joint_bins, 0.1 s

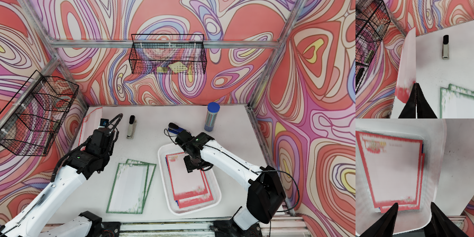R joints 40 92 75 -72 11 25, 240 -143 126, 15 -12 -98, 25 -95 16, 65. L joints -24 63 58 -40 -42 -2, 310 294 241, 73 42 -54, 17 -88 -45, 1. Camera -99 -41 883, 64 -1 -77, -1 -100 0

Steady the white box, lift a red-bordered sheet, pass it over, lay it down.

128 128 127 129 128 128 185 149 133 126 140 135 136 0
